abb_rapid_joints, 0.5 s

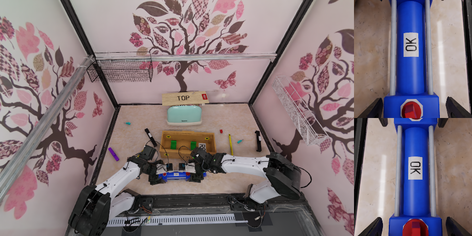R joints 57 87 44 -17 -18 -30, 144 9 54, 0 56 -83, 100 1 1, 74. L joints -24 64 28 -40 31 61, 141 149 49, -1 -55 -83, -100 0 1, 73. Camera -128 71 888, 64 -1 -77, -2 -100 -1
T_ROB_R: MoveAbsJ [57.2,87.0,43.6,-17.1,-17.8,-29.5], vmax, fine, tool0;
T_ROB_R: g_MoveTo 73.8;
T_ROB_L: MoveAbsJ [-23.8,64.4,28.3,-39.6,30.7,61.3], vmax, fine, tool0;
T_ROB_L: g_MoveTo 73.3;

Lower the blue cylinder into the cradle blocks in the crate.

T_ROB_R: MoveAbsJ [57.1,87.8,43.5,-17.1,-17.3,-29.5], vmax, fine, tool0;
T_ROB_R: g_MoveTo 74.1;
T_ROB_L: MoveAbsJ [-24.0,65.0,28.3,-38.5,30.5,61.0], vmax, fine, tool0;
T_ROB_L: g_MoveTo 74.2;
